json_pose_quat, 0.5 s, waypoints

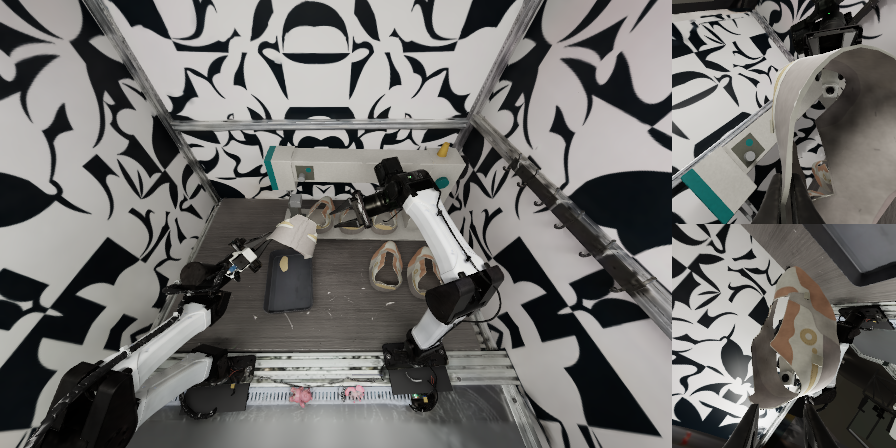R 300 -71 359, -3 91 -42, -74 -30 -60, 29. L 278 119 322, 53 -80 28, -52 -57 -63, 5. Camera -71 -41 802, 62 -5 -78, -7 -100 1
{"right": {"position": [0.300, -0.071, 0.359], "rotation": [0.488, -0.773, 0.334, 0.231], "gripper": 0.029}, "left": {"position": [0.278, 0.119, 0.322], "rotation": [0.106, 0.394, -0.452, 0.794], "gripper": 0.005}}

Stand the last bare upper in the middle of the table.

{"right": {"position": [0.291, -0.054, 0.379], "rotation": [0.486, -0.748, 0.340, 0.298], "gripper": 0.030}, "left": {"position": [0.254, 0.094, 0.342], "rotation": [0.109, 0.330, -0.446, 0.825], "gripper": 0.000}}
